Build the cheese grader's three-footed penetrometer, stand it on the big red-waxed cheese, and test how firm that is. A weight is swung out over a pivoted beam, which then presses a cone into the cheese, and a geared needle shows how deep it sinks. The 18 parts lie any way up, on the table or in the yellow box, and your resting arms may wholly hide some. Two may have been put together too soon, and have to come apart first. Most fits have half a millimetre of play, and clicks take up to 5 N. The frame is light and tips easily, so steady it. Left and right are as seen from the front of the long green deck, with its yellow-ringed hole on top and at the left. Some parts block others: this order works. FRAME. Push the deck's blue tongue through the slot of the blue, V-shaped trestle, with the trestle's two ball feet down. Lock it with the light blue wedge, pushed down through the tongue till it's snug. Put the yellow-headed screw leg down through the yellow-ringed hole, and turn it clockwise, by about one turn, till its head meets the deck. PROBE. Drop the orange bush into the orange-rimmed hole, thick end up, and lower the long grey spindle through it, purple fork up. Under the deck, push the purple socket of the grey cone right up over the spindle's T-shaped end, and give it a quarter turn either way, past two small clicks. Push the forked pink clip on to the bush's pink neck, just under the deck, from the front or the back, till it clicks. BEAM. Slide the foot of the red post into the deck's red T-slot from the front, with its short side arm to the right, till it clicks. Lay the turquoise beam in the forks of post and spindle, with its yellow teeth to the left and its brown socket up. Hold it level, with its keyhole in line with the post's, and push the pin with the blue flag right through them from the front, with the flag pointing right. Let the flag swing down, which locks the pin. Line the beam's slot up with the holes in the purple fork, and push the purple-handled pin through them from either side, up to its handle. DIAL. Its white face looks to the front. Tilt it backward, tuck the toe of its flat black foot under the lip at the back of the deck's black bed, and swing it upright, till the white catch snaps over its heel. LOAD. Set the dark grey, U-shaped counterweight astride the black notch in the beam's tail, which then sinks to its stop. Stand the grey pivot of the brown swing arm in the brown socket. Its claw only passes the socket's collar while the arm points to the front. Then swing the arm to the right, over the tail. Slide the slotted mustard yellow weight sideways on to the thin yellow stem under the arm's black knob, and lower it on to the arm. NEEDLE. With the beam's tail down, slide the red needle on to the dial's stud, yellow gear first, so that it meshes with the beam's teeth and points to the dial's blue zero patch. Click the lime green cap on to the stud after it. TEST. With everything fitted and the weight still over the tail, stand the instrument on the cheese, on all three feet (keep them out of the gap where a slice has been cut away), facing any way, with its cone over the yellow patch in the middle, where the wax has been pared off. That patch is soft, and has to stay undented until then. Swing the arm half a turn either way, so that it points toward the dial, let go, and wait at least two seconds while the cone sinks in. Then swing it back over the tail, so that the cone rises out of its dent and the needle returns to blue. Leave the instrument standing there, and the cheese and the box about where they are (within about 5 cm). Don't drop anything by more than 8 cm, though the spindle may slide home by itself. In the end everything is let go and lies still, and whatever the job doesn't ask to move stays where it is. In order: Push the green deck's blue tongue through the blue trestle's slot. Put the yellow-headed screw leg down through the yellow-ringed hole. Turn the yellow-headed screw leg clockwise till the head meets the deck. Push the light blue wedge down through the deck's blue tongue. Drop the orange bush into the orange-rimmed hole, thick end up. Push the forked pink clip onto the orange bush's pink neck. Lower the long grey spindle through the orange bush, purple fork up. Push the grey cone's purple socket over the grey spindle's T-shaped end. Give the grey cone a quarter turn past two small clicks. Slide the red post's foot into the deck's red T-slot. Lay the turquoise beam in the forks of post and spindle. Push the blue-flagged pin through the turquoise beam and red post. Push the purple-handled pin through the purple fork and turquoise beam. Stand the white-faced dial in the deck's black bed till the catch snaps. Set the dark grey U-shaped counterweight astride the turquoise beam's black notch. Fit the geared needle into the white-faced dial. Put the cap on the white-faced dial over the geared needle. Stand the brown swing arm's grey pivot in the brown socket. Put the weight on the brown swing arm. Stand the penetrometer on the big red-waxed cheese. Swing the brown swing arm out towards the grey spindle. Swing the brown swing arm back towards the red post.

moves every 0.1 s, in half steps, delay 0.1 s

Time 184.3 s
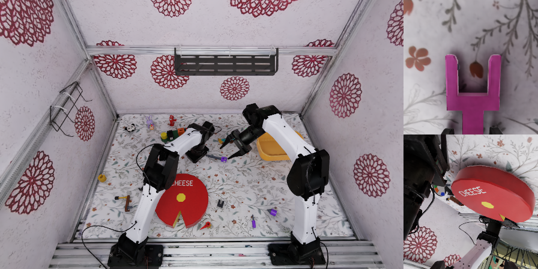C551 R525675367429568479558539429046 L493722387489599511571500570027

L503494503
L505494503
L505494503
L505494503
L505494503
L503494503
L503496503
L504496501
L504496501
L504496501
hold
L501498502
L501496502
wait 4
R498500500 L500490500
L500480498
L501466496
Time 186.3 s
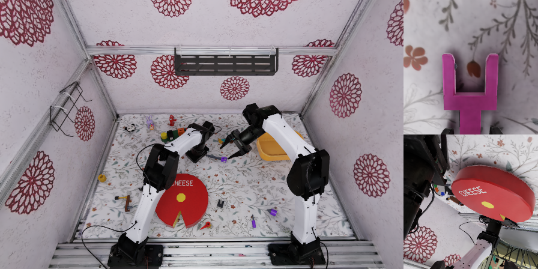C551 R525675367429567479558539429046 L493722388490599512571499571027

L502454492
L498444489
L497440485
R488512506515488497500 L478432472497518497500
